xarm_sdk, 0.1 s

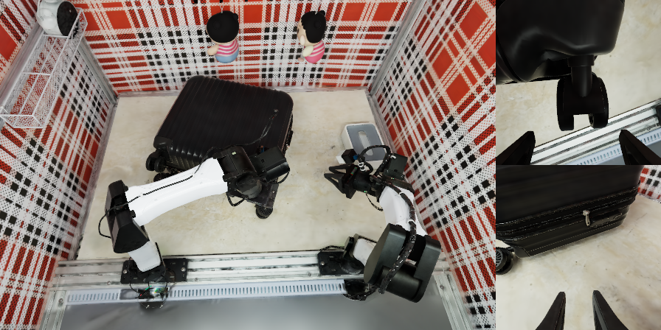R 255 -260 137, 57 69 -44, 76 -65 -3, 29. L 164 -11 200, 23 -15 -96, -36 -93 6, 77. Camera -166 17 930, 50 -1 -86, -4 -100 -1
right.set_servo_cartesian([254.9, -259.9, 137.2, -175.5, -63.7, 45.2])
right.set_gripper_position(269)
left.set_servo_cartesian([164.1, -11.2, 200.3, 176.7, -15.5, -20.3])
left.set_gripper_position(728)

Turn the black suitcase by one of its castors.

right.set_servo_cartesian([254.6, -258.7, 139.1, -176.2, -64.3, 46.2])
right.set_gripper_position(278)
left.set_servo_cartesian([173.7, -14.7, 197.7, 176.6, -18.8, -19.2])
left.set_gripper_position(736)
